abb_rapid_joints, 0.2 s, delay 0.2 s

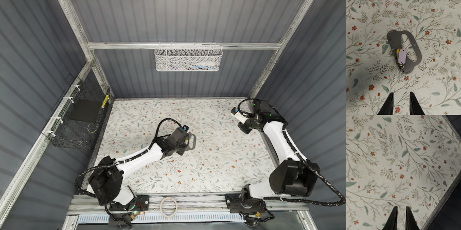R joints -8 86 75 -50 -10 -51, 368 -325 181, 49 10 -86, 64 -71 28, 12. L joints -49 86 61 -29 -8 -12, 274 26 128, 48 -34 -81, -57 -82 1, 23. Camera -104 78 900, 61 -1 -79, -2 -100 0
T_ROB_R: MoveAbsJ [-8.1,85.5,74.6,-50.0,-9.7,-51.4], vmax, fine, tool0;
T_ROB_R: g_MoveTo 11.7;
T_ROB_L: MoveAbsJ [-49.3,86.5,60.6,-28.8,-8.1,-11.5], vmax, fine, tool0;
T_ROB_L: g_MoveTo 23.1;

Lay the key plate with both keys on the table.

Stop;
